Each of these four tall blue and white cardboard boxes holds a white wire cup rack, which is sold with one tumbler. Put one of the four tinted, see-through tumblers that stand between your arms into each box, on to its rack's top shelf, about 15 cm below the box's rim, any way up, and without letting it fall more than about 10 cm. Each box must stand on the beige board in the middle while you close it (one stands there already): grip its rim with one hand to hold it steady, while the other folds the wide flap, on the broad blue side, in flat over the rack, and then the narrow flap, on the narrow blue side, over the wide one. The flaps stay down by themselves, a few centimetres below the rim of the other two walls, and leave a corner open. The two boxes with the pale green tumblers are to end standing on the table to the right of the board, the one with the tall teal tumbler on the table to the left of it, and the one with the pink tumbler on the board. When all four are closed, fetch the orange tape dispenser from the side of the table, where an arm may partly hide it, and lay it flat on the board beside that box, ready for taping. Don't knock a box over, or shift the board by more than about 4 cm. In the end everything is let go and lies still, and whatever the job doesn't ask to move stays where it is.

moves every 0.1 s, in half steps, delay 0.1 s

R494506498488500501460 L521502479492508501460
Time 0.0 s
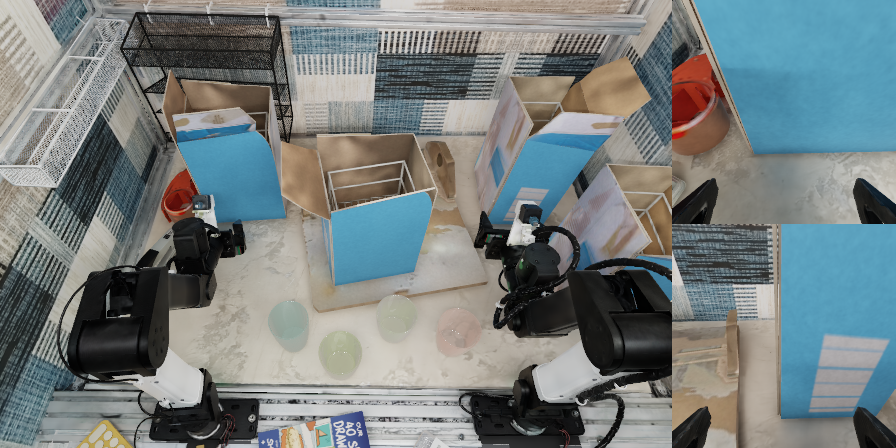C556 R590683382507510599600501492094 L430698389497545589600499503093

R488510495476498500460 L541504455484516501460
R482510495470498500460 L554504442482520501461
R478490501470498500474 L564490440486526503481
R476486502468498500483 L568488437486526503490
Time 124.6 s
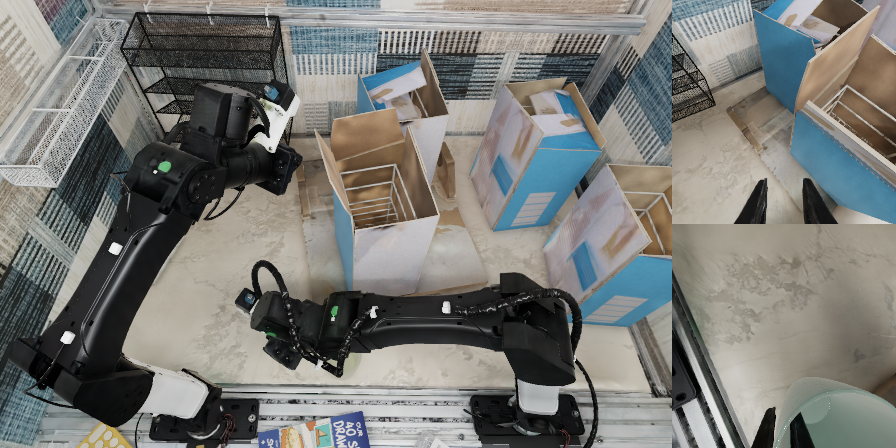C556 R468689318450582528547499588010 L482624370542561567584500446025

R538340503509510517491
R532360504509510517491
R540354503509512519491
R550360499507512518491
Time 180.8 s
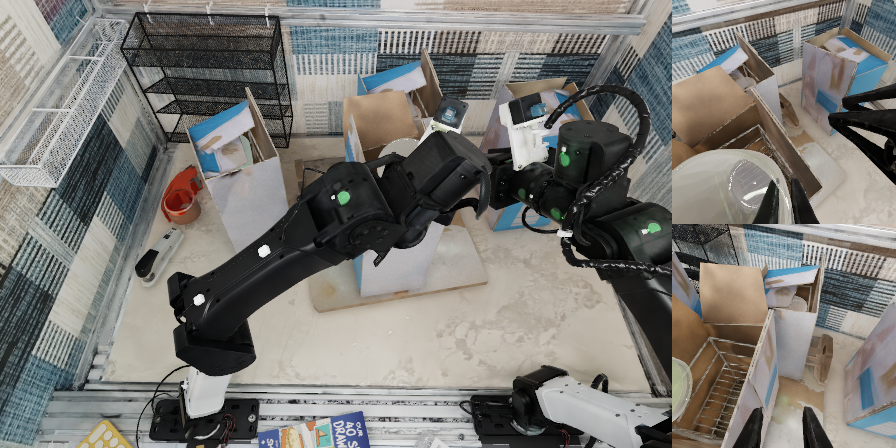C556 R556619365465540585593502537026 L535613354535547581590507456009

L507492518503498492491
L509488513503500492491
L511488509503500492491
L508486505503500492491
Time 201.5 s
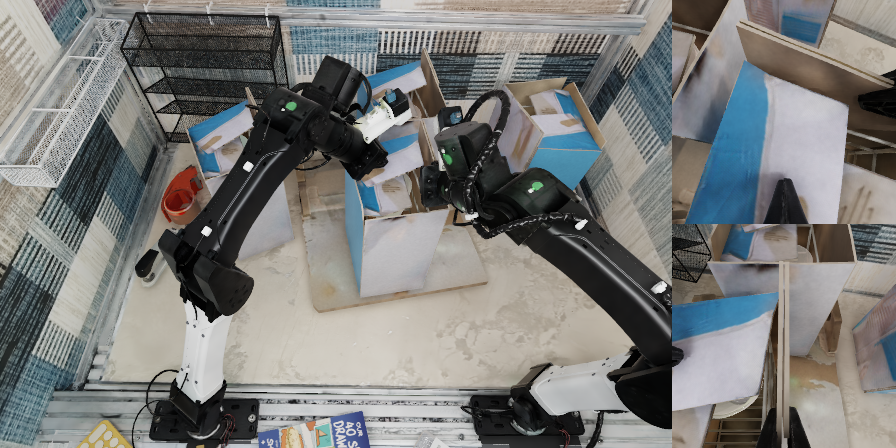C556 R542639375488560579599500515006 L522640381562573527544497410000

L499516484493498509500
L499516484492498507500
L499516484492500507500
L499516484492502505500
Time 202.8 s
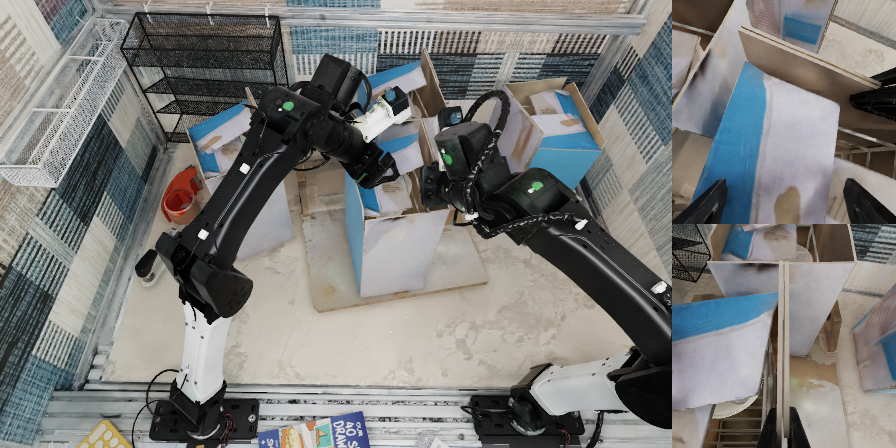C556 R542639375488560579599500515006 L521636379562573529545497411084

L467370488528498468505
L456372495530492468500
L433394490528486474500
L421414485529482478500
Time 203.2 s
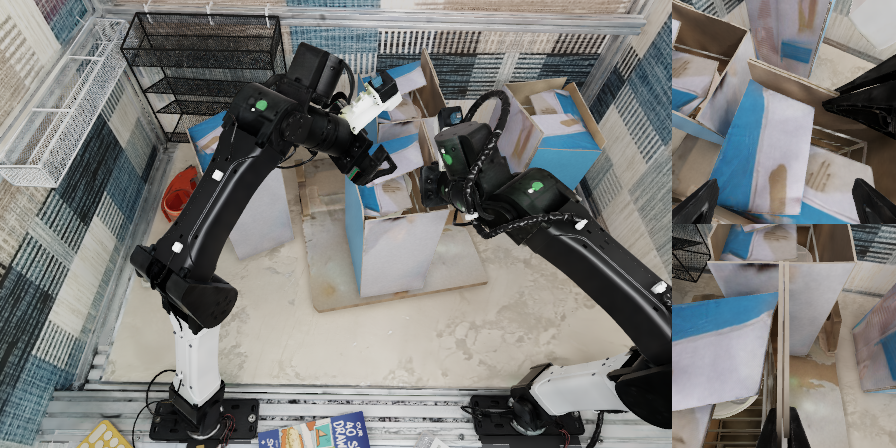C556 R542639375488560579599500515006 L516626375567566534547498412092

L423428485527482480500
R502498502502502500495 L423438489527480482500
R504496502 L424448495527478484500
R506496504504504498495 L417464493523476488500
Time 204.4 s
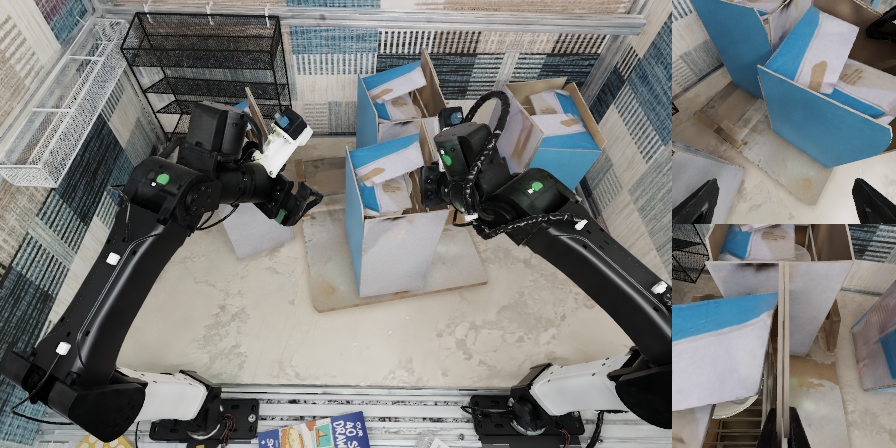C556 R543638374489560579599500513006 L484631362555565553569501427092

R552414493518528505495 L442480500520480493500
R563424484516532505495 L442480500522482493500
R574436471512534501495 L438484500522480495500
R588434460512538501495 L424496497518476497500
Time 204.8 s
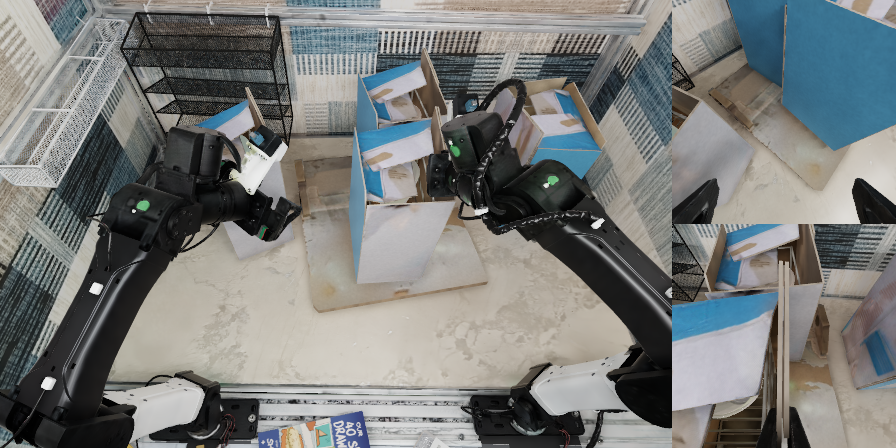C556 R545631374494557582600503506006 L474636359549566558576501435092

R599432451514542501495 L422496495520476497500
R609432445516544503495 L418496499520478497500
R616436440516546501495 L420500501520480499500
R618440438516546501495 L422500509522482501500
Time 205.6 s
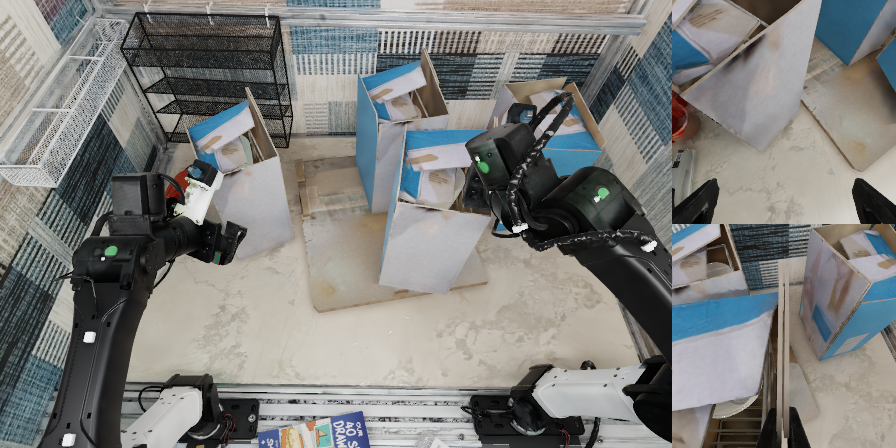C556 R562627362514558580598503480006 L447650356528569567591502460092

R601462449516538495495 L444486532524490504500
R609466445516540495495 L426494535522484505500
R599466451516536495495 L444486532522490507500
R601470451514538493495 L448490537520492507500
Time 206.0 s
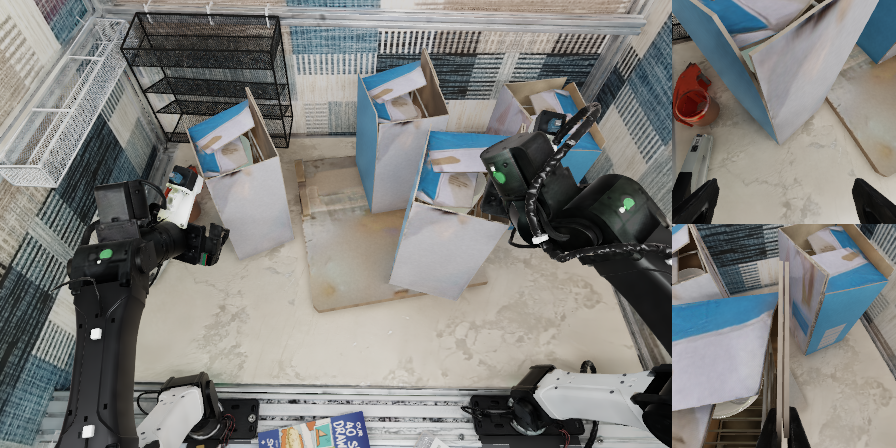C556 R569625357521558579595505471006 L437655357521569569595502469092

R605474451511540491495 L443494544520490507500
R613478446511544489495 L427504549518484507500
R601474453513538489495 L443494540518488507500
R605472449513540489495 L447494546518488507500
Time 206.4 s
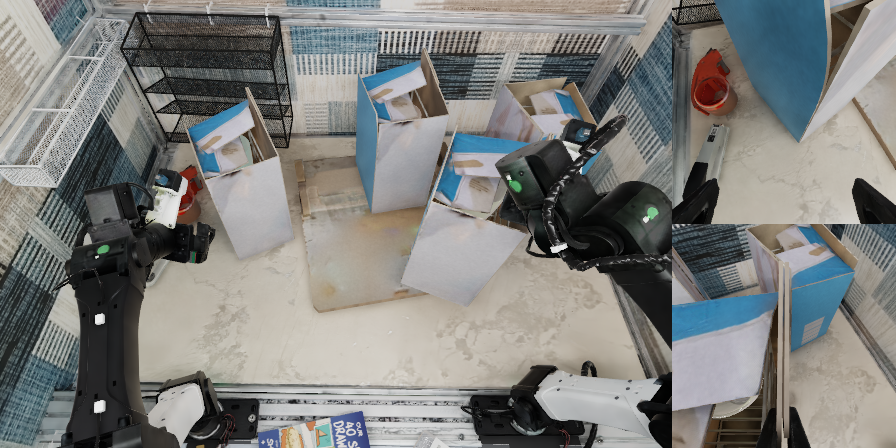C556 R577625352529558576592506461006 L429661361514571569597502477092

R607474449513542489495 L443498552519486509500
R613476446511544487495 L434510557517482509500
R618474442511548487495 L430520563513478507500
R622472440511550487495 L430518569514478507500
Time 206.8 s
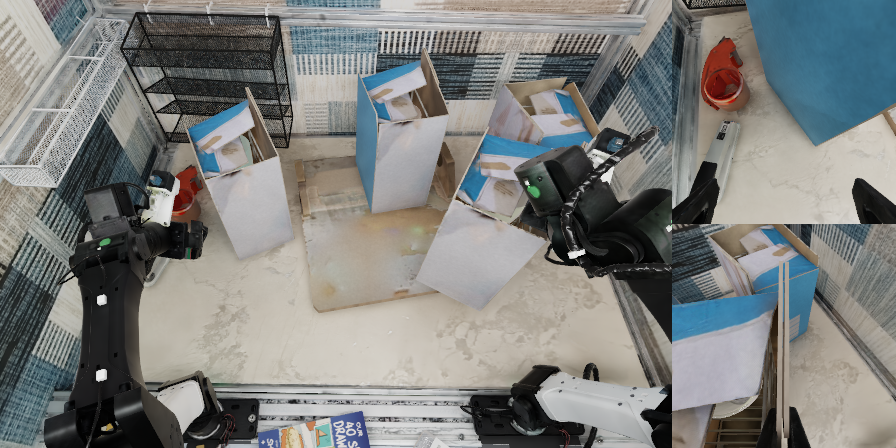C556 R586625348538558572586507450006 L423667365510573568599502483092

R614472442511548485495 L436510568514478507500
R613472446511552485495 L439512570514478507500
R609472449511554485495 L439512574513478507500
R599472453509550483495 L446506570513482507500
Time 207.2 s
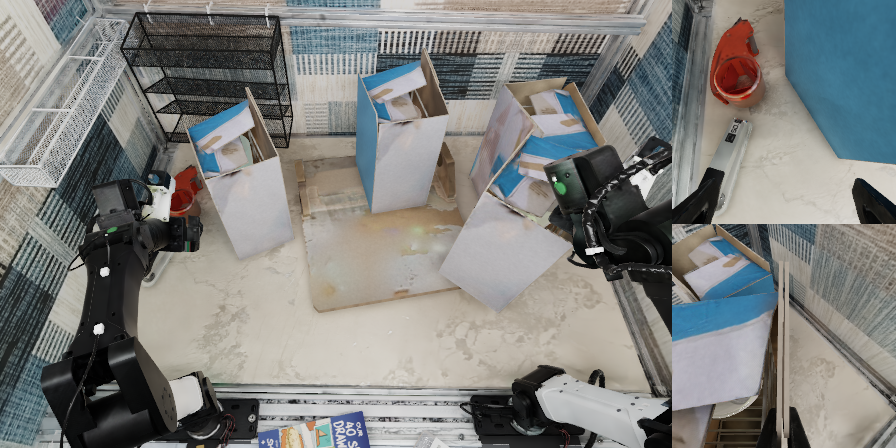C556 R598625343551558564575508434006 L416676373504576565600502492092

R595472458509552483495 L447504574511482507500
R594472464509554483495 L443494582513482507500
R582470467509550483495 L447480580517484509500
R580470473511552483495 L448478586517486509500
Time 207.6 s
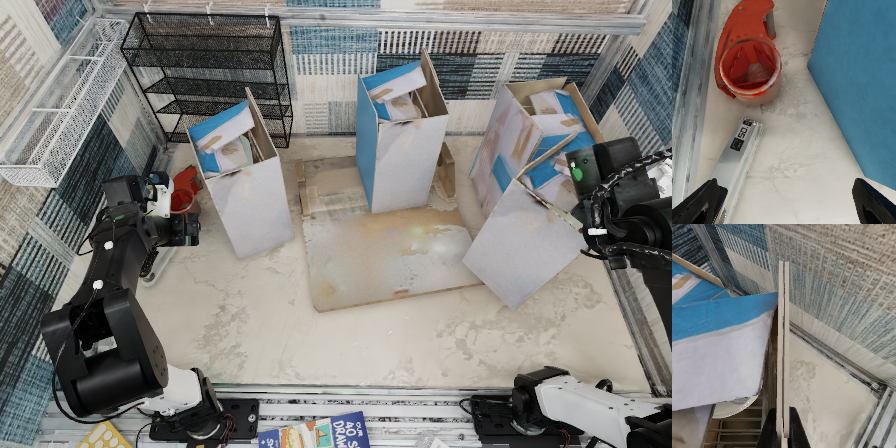C556 R608626341563558551559506420006 L411686379499581559600501500092

R582468474515556483495 L446480590514488507500
R574464471515550483495 L453472581516490507500
R575472477515552481495 L455476581514492507500
R575480481515554481495 L457478579513492507500
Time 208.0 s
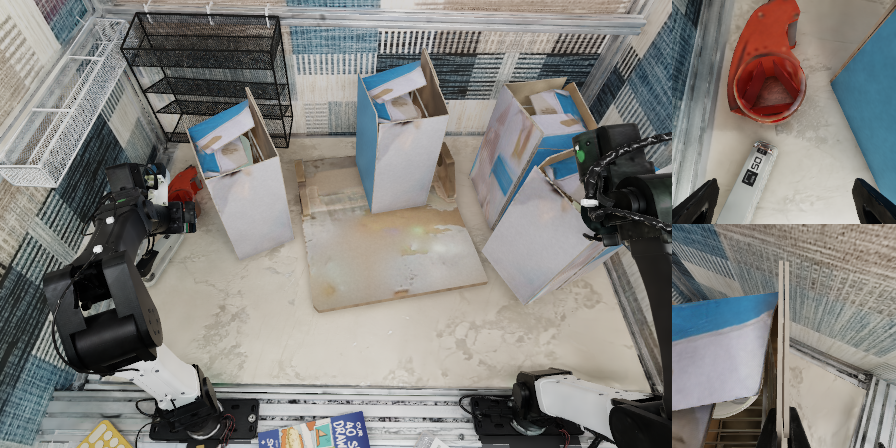C556 R616628343572559538543505410006 L406690388496583556600501505092

R579496483513556479495 L459480583512492505500
R573510483509552477495 L465488572508492505500
R555516478505538480495 L474488556508494503500
R540512473505526480495 L477484550508496503500
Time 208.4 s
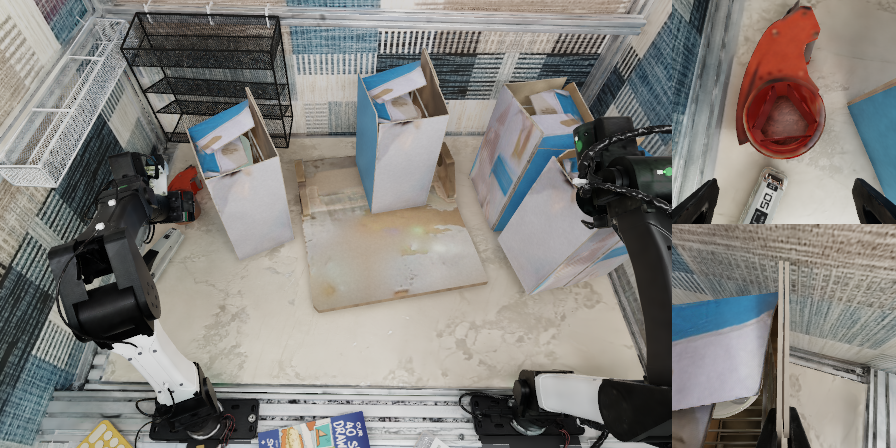C556 R623634345578559523524506403006 L402694397494584554600501508092

R528506474505518484495 L481482543510496503500
R522498474503512486495 L482482537510498503500
R520488473505510488495 L482480533510498503500
R516488473503508490495 L482476531510498505500
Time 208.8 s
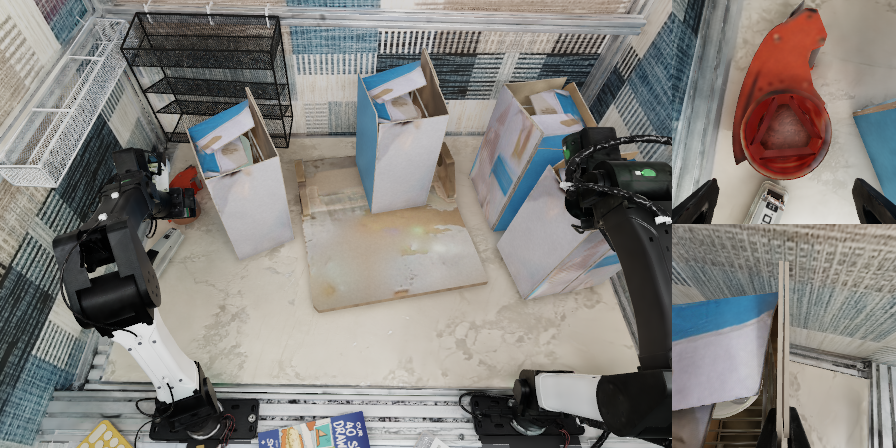C556 R624642347578560519521505402006 L402696400495585552600501509092

R514488471499508490495 L482472531512498505500
R514486469497506492495 L484472529512498505500
R512488469495506492495 L484472529512498503500
R512494469494504494495 L484474529512498503500
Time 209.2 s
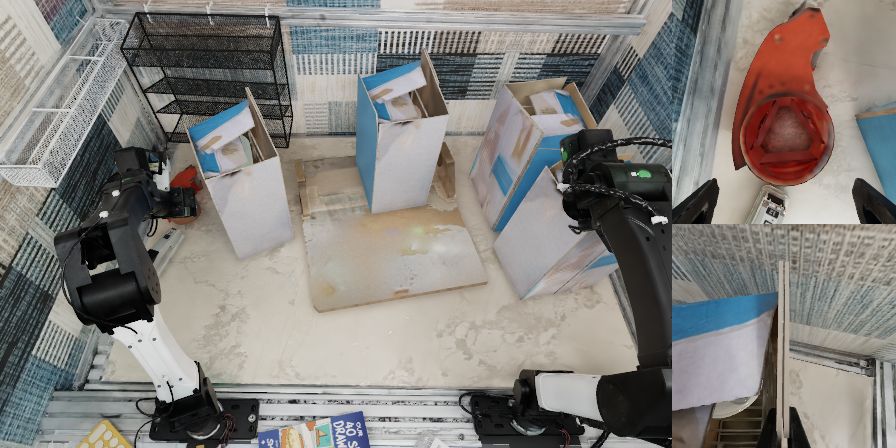C556 R623643348577561520521505402006 L401696401494585552600501509092

R508498471492504497495 L484474529512498503500
R508500469492504497495 L484472527512498505500
R508500469492504497495 L484472525512500505500
R508500469492504497495 L484470525512500505500
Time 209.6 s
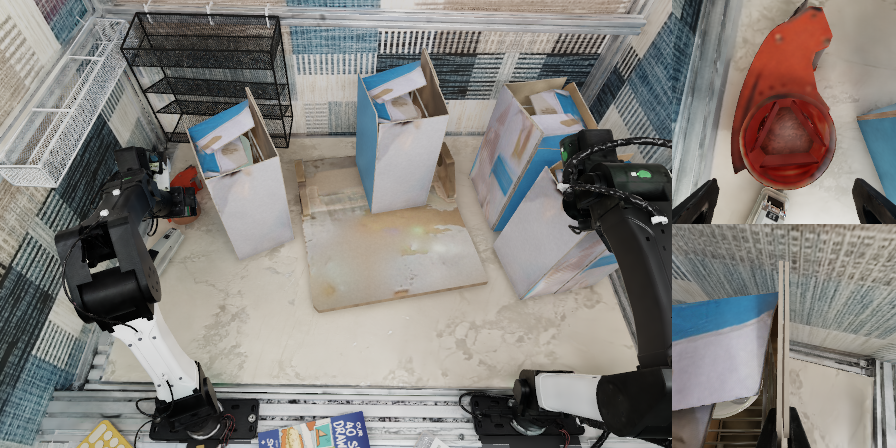C556 R623643348577561520521505402006 L401697401494585552600501510092

R508500469492504497495 L484470525512500505500
R508500469492504497495 L485472523512500505500
R508500469492504497495 L489482517510498503500
R508500469492504497495 L493490511506500502500
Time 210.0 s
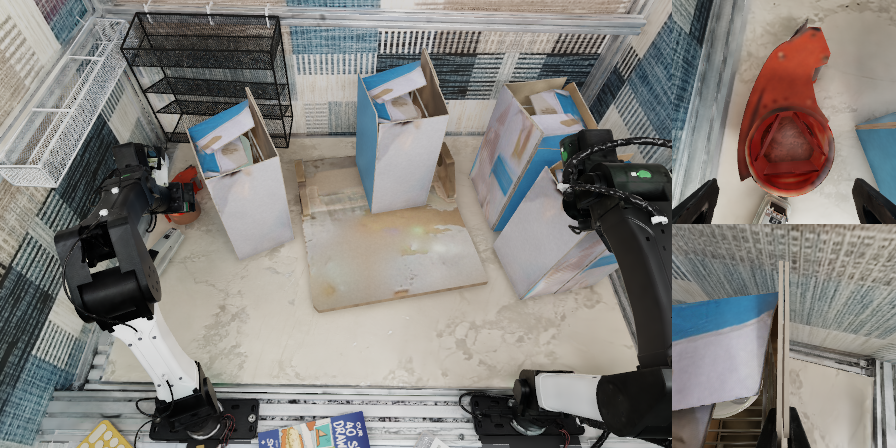C556 R623643347577561520521505402006 L401694403493584554599501510092

R508500471492504497495 L494494506
R506500474490502497495 L496496504
R507498480492502497495 L498498502
R507498480490502497495
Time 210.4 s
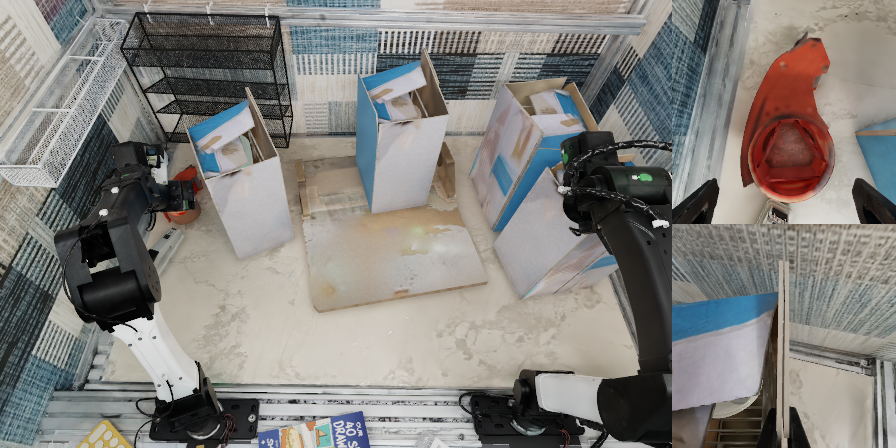C556 R623643347577560520521506402006 L400694404493583556599502510092

R507498482490502497495
R505498484490502497495
R505498484490500497495
R505498484490500497495
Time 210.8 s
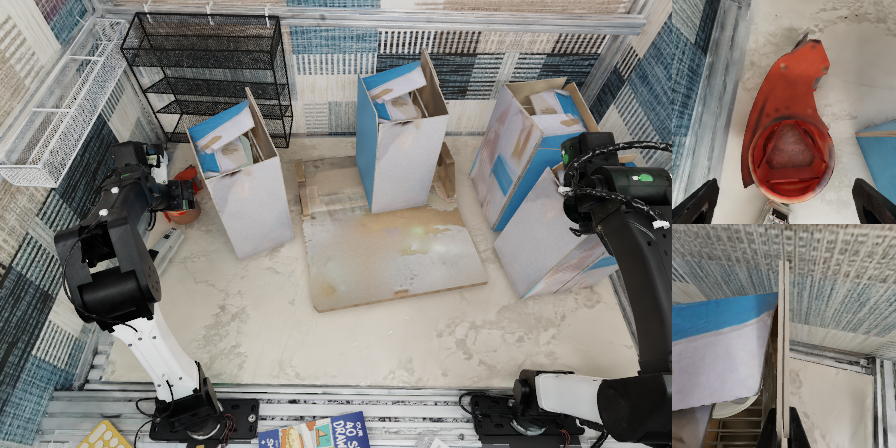C556 R623643346577561520520506402006 L400693405493582556599502510092

R505498486490500497495
R505498490492500497495
R505498492492500497495
R504498496494500496495
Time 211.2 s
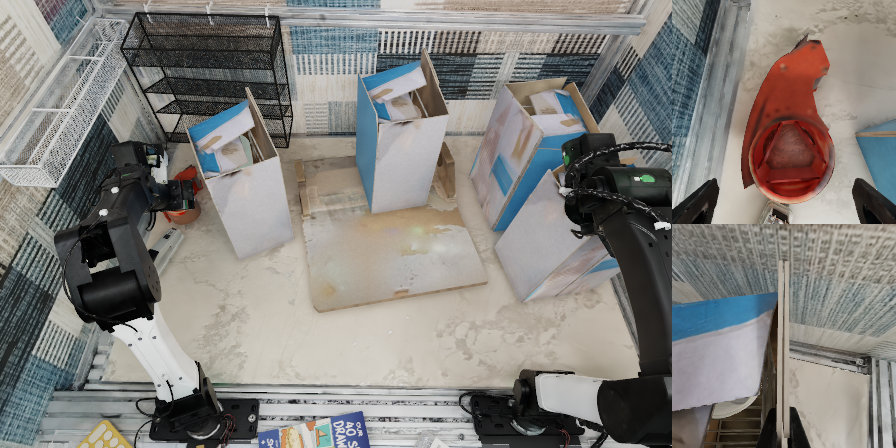C556 R623643345577561519520505402006 L400693405493582556599502510092

R504500498494500496495
hold
hold
hold
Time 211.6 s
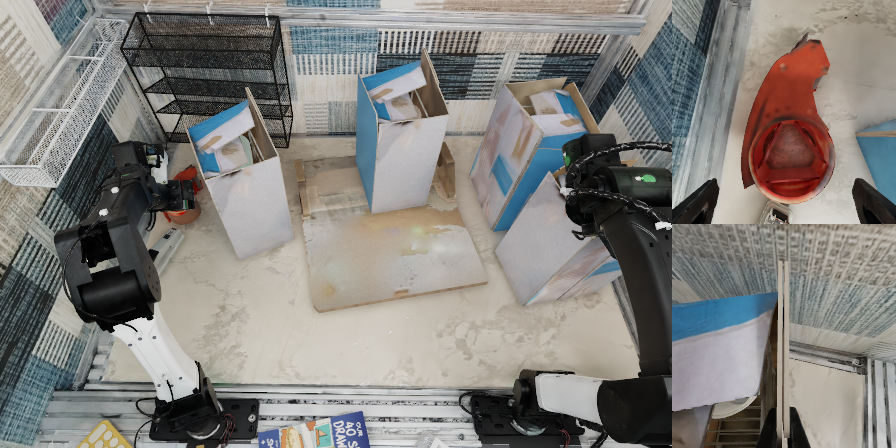C556 R624643344577561518520503402006 L400693405493582556599502510092

hold
hold
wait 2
R491494521512498501521 L500522502496500498500
R481488539526496504521 L502544504492500499500
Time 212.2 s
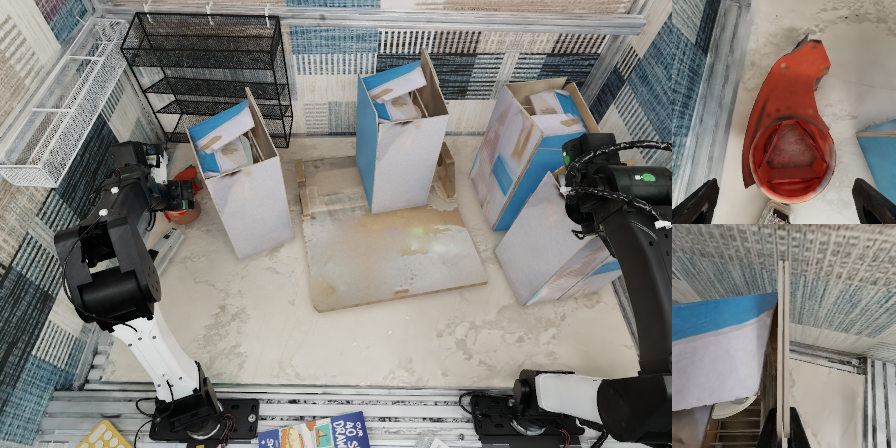C556 R624643344577561517520501402008 L400694405493582556599502510092

R483470545530498506516 L503560512492500497500
R487452553537498510500 L501564520492500497500
R493436553539498509500 L502550528
R499430548539496507500 L502536534
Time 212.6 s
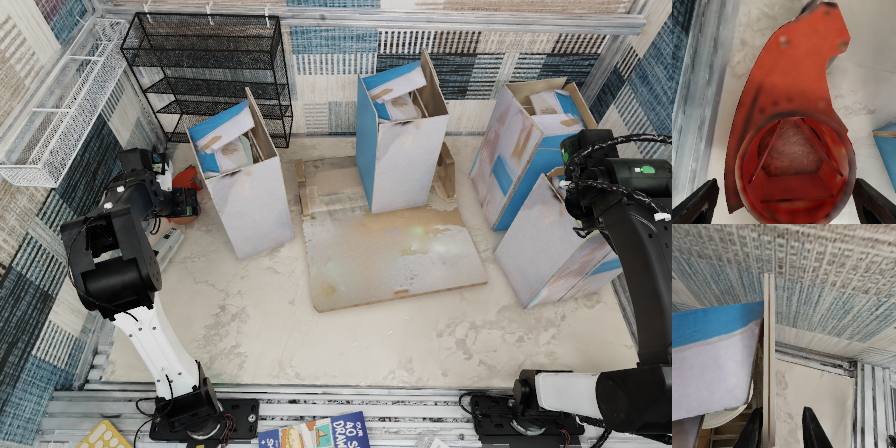C556 R624639345579560515521498402026 L399705406495586550600500510092

R503432546536492506500 L504522532
R503432550534488506500 L506514528
R504434554532484504500 L505508520
R502436554532482502500 L507504516
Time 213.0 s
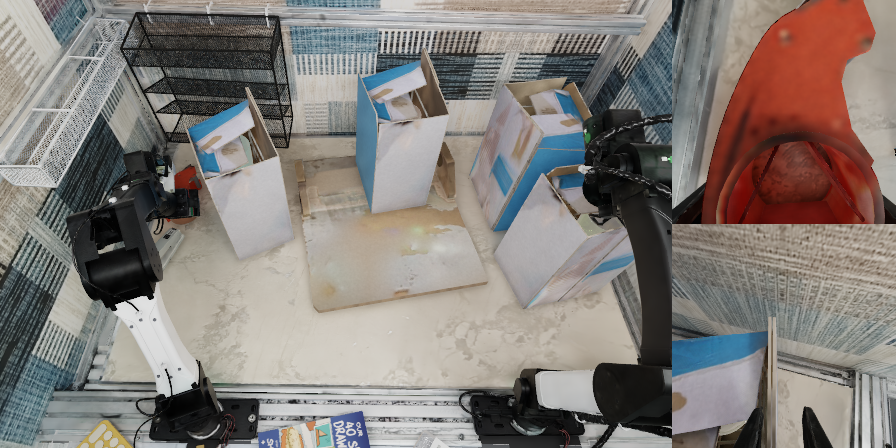C556 R627631345580558517522498402026 L398708409495586551600501510092

R498444556534480504500 L509502511
R496450556536480504500 L511502509
R494452559538482505500 L511502509
R492452559540482505500 L511502507
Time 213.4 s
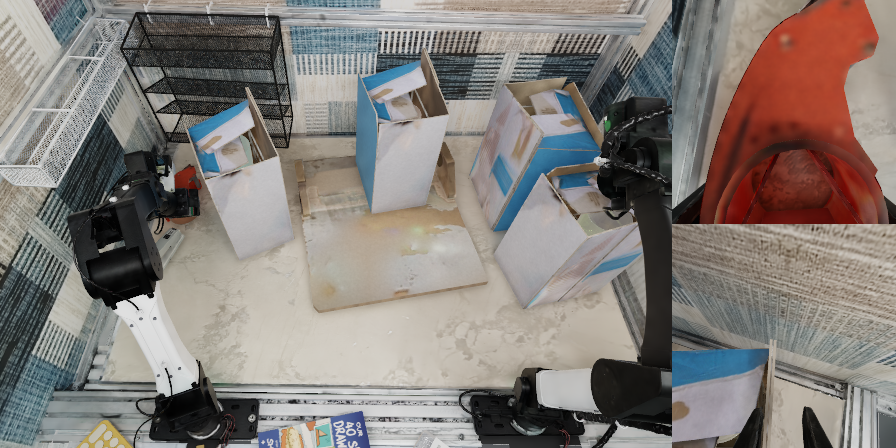C556 R630626345581556519528492404026 L398709410494586551600501510092

R490448557544482505500 L511502507
R490450557544482505500 L511500507
R490448555544482505500 L510502505
R489444553546482505500 L508502503
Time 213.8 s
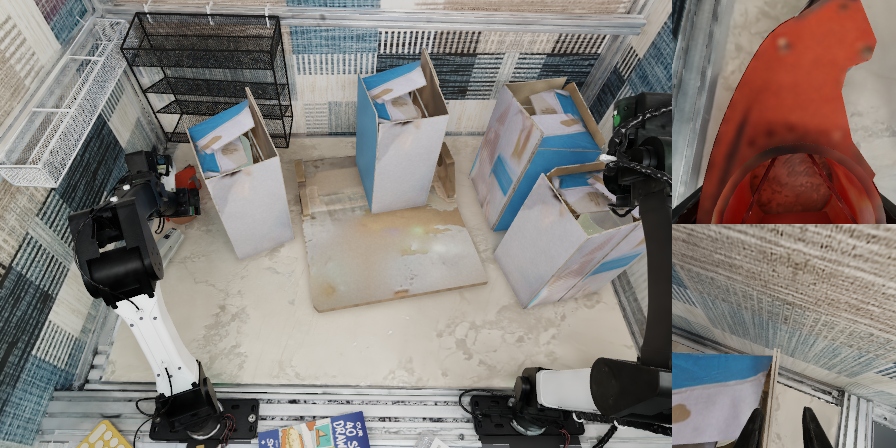C556 R631625346581555521531490406026 L399709410494585552600501510092

R487448551549484507500 L504500502
R485450551549486509500
R483454549549488509500
R483456549549490509500
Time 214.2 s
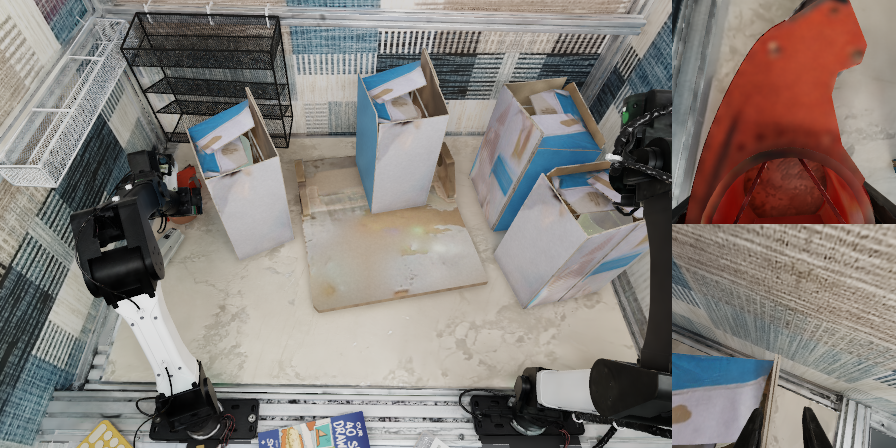C556 R631623347581555523534489407026 L399709411494585552600501510092

R483460549549490509500
R483460549549490509500
R485462547547492509500
R489466543540494505500
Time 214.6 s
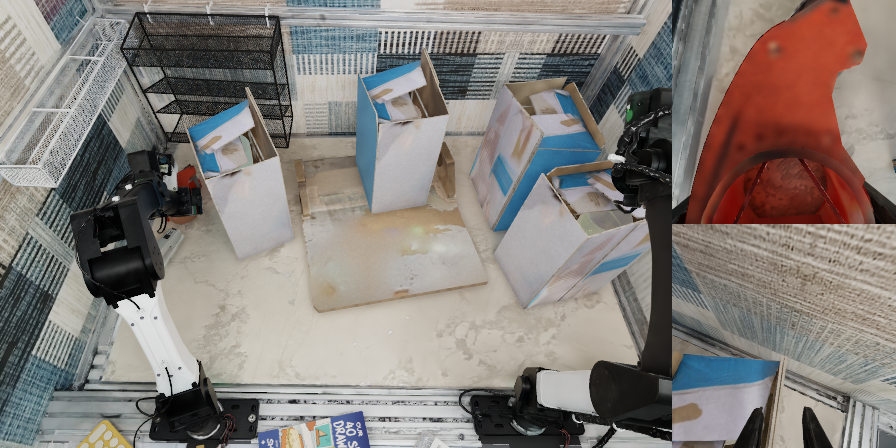C556 R631622348579555527536495407026 L399709411494585552600500510092

R493474539532496504500
R496482532522498503500
R498486524516498501500
R501490516510498499500
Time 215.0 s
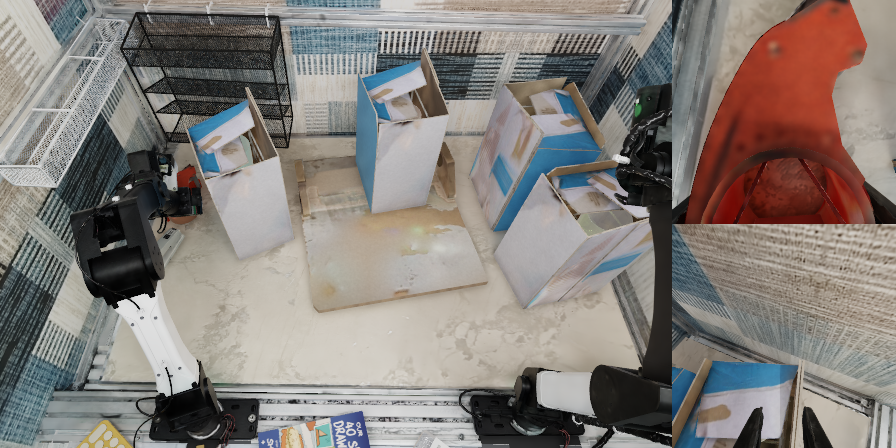C556 R630619351577553535537507407026 L399709411494585552600500510092

R503494512
R502498506
hold
R502504498
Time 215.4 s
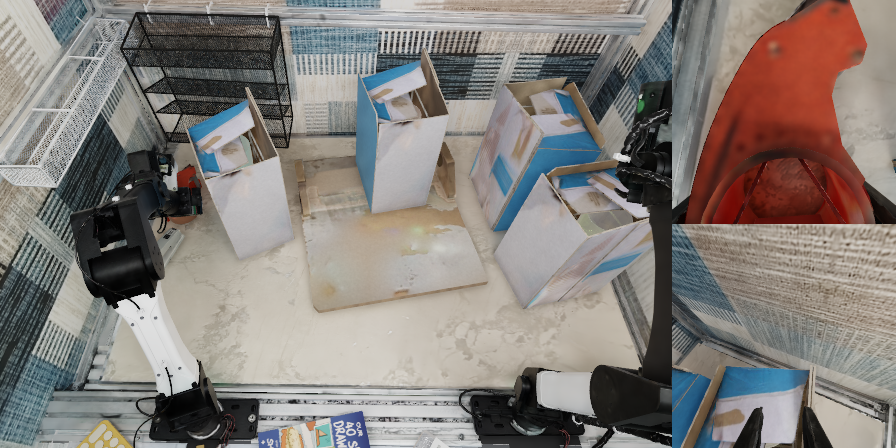C556 R630617353577551538538512408026 L399709411494585552600500510092

R502504498
R502504498
R502504498
R502504498
R500504498
R500504498
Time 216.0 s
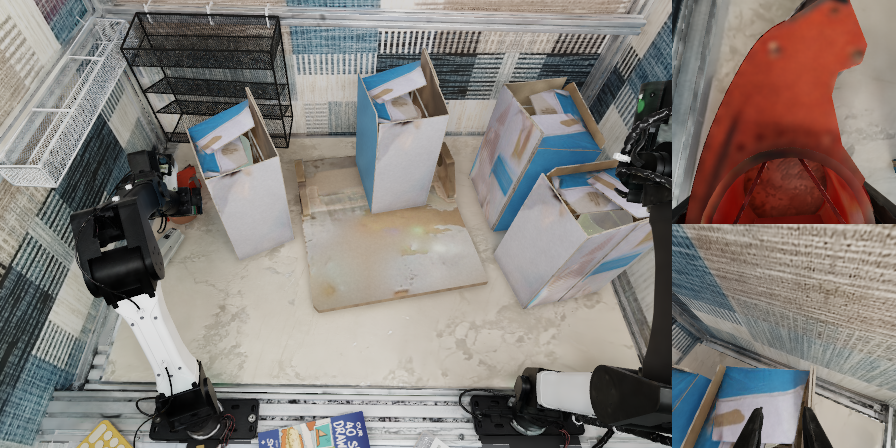C556 R630617353577551539538512408026 L399709411494585552600500510092

R500504498
R502504498
R500504498
R500504498 L500500500498500500460
L500500500498500500460
L500500500498500500460
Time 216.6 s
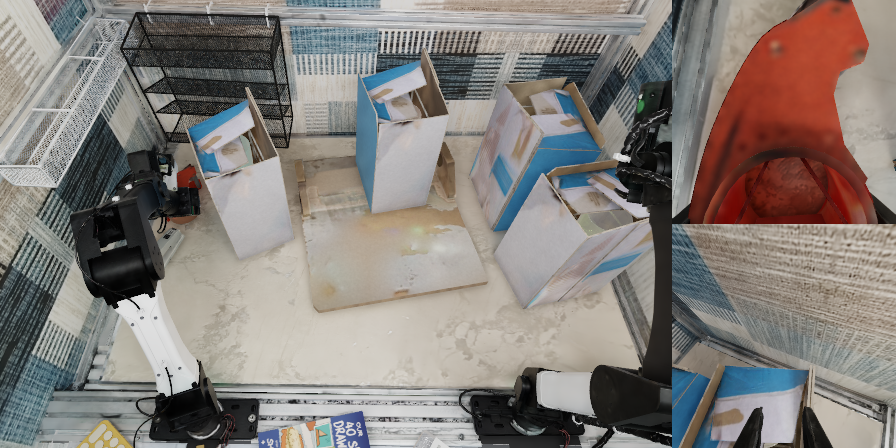C556 R630618353577551538538511408026 L399709411494585552599501510082

L500500500500500500460
L500500500500500500460
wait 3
L500500502
L500496504
L500490504502502500490
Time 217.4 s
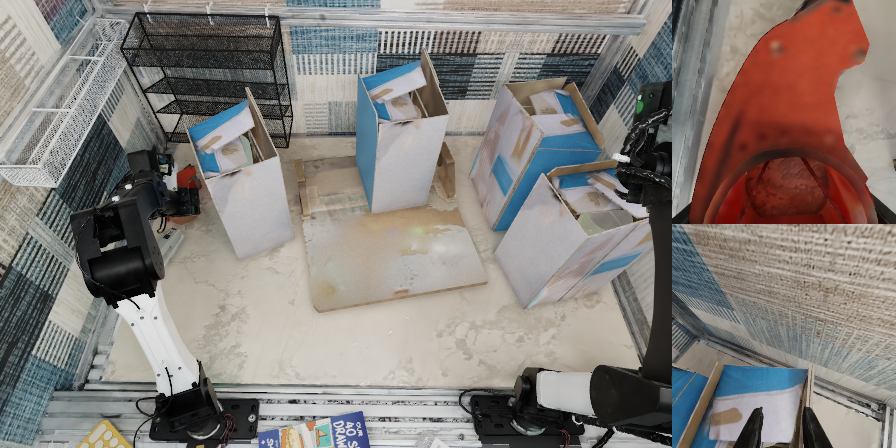C556 R630618353577552538538510408026 L399709411494585552599501510082

L499466508506502502490
L497440512512500503490
L495420510514500503490
L493400509518498505490
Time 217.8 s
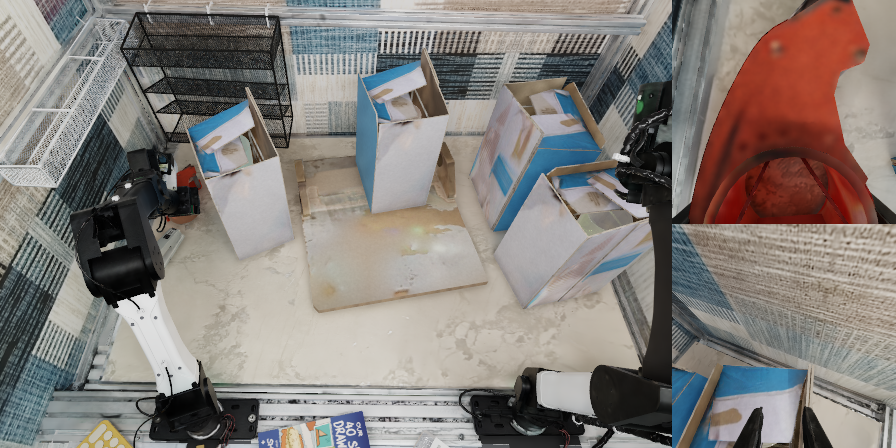C556 R630618353577552538538510408026 L399708411494586551599500510082

L496386498520496505490
L499376492524496506490
L500398494520496505490
L500432496516496503490
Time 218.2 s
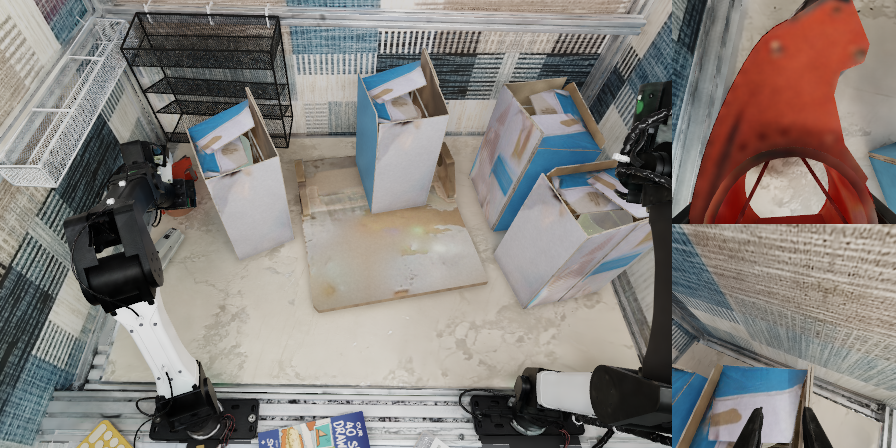C556 R630618353577552538538510408026 L399698410493583555599501511082

L502466494508498501490
L502482494
L502480494
L500480496506498502490
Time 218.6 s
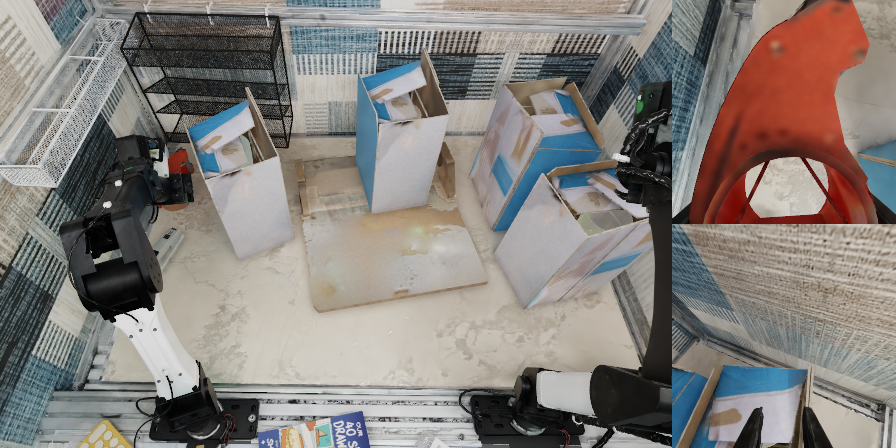C556 R630618353577552538538510408026 L400694410492582557599501511082

L500476498506498502490
L498472504508500501490
L498476506508500501490
L498486506
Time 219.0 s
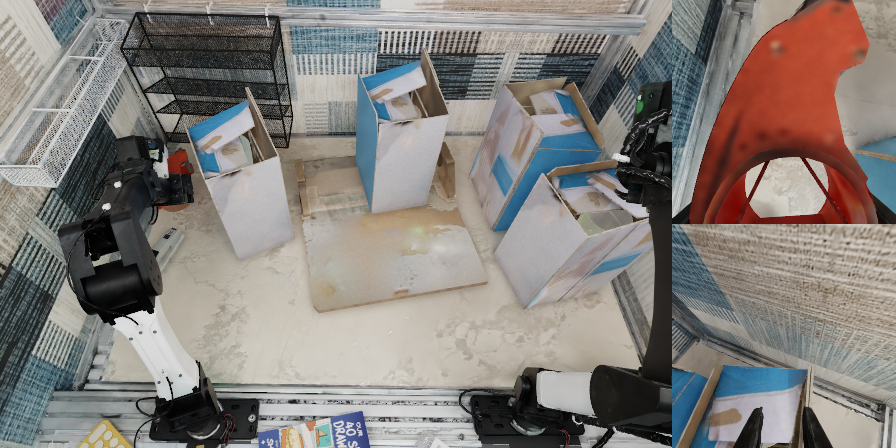C556 R630618353577552538538510408026 L400693409492581558599501512082

L498496504
L498502504
L498504502
L498504502
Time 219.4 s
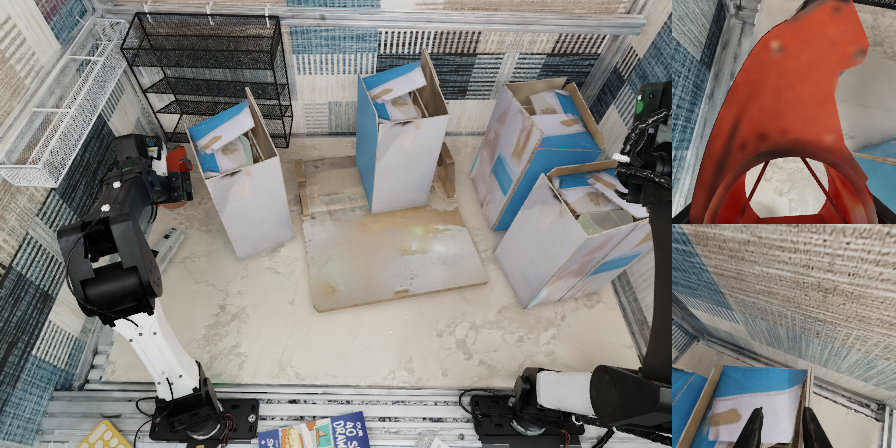C556 R630618353577552538538510408026 L400691410492580559599501512082

L498504500
L500504500
L500504500
L500504498
L500504500
L500504500
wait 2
L506496472500494500490
L514488443502490500490
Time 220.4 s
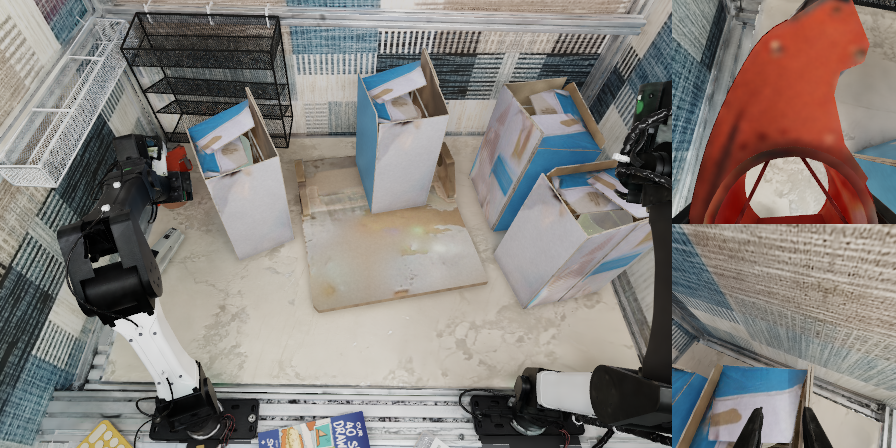C556 R630618353577552538538510408026 L400692409491580559599501512082

L516482439502488500490
L520460439506490502490
L520452443510490501490
L525464426506492502490
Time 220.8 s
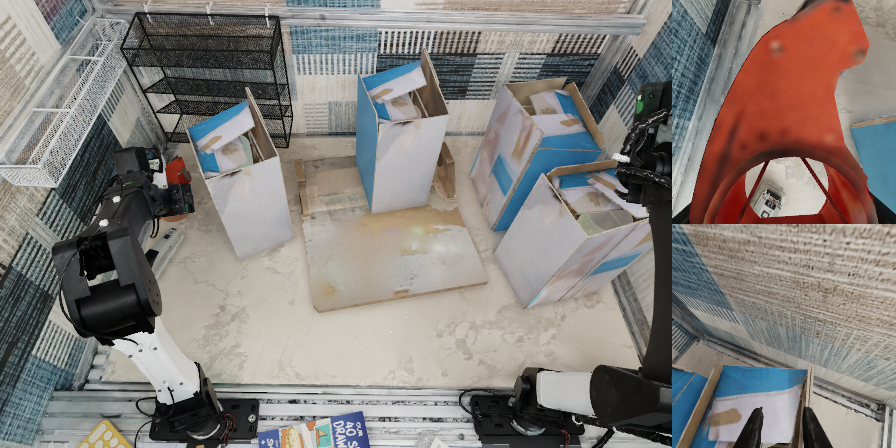C556 R630618353577552538538510408026 L402691399489581558598501518082

L522474442502494500490
L524478444
L530484436498496500490
L536490415
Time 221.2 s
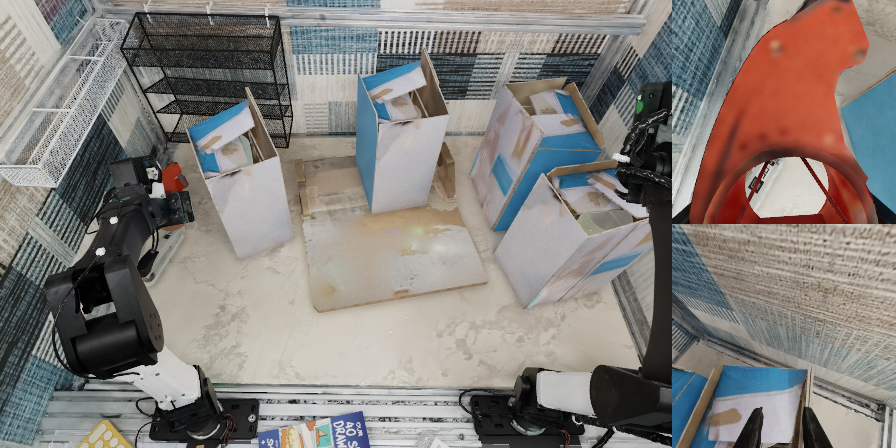C556 R630618353577552538538510408026 L405686389486579560598501521082

L530490434
L528492434496498498490
L529502428494496498490
L536510409490496497490
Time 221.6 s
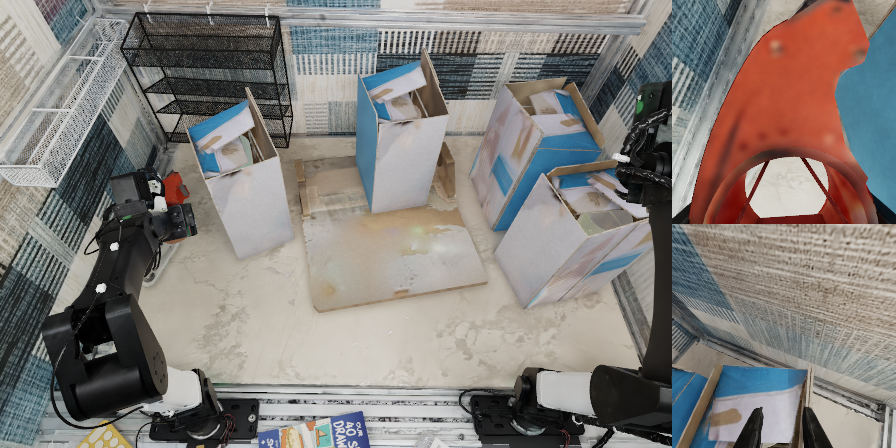C556 R630618353577552538538510408026 L409683379485578561597500523082

L531508426490498497490
L527506428490496499490
L529514422490496499490
L536520405488496497490
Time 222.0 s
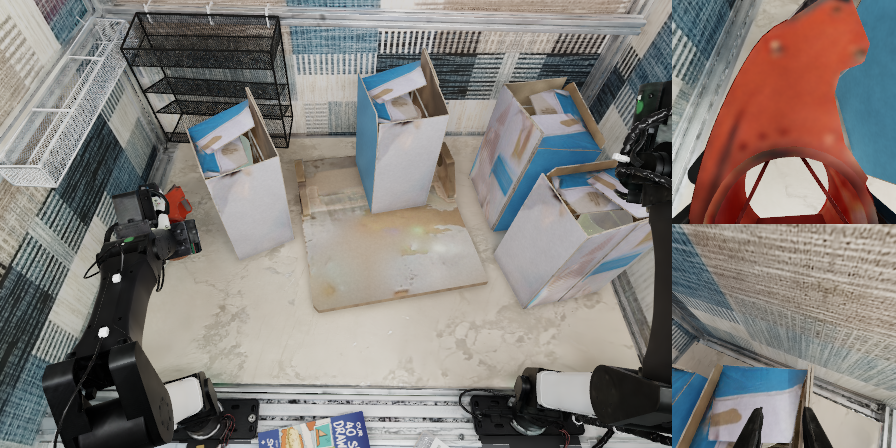C556 R630618353577552538538510408026 L413682367485578560597500524082

L529516420488496497490
L527514424488492497490
L529518420488490499490
L534524406486488497490
